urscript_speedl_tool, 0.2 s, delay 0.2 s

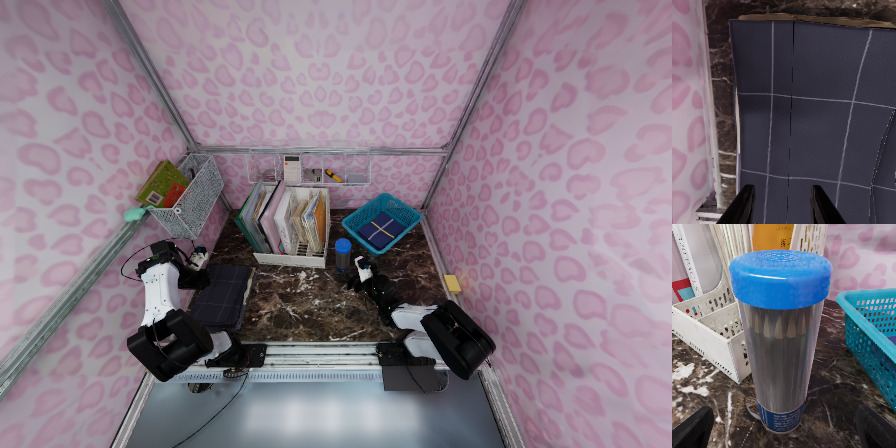R 65 759 409, -51 21 83, 85 0 53, 92. L -505 731 329, -8 97 23, 100 8 1, 37. Camera 884, -1 76 64, 100 1 0

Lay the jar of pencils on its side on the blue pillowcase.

speedl(in_tool([0.003, 0.000, 0.074, 0.01, 0.13, -0.01]), a=5) # right
rq_move(0) # right
speedl(in_tool([0.000, 0.000, 0.000, 0.00, 0.00, 0.00]), a=5) # left
rq_move(152) # left
